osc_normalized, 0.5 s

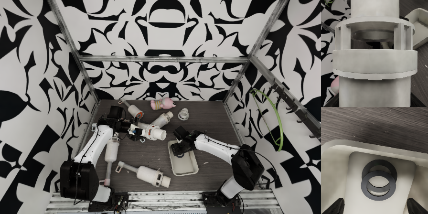R 264 -103 61, 20 8 -98, 28 -96 -2, 80. L 311 116 232, 12 -88 -45, -78 20 -59, 72. Camera -91 66 900, 65 -5 -76, -3 -100 4

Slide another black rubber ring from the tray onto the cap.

[-0.001, -0.001, 0.003, 0.003, 0.000, 0.000, -0.84, 0.000, 0.000, 0.000, 0.000, 0.000, 0.000, -0.31]
